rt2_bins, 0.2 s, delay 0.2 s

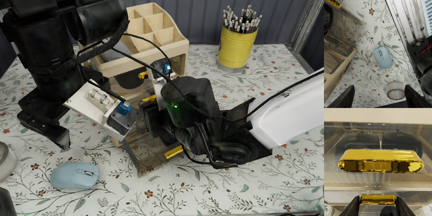R 253 32 136, 84 44 -33, 47 -88 2, 50. L 122 156 206, 5 0 -100, -88 48 -5, 71. Camera -133 30 497, 71 -3 -70, -4 -100 1

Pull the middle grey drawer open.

0 112 118 127 127 127 127 124 128 128 128 128 128 128 50
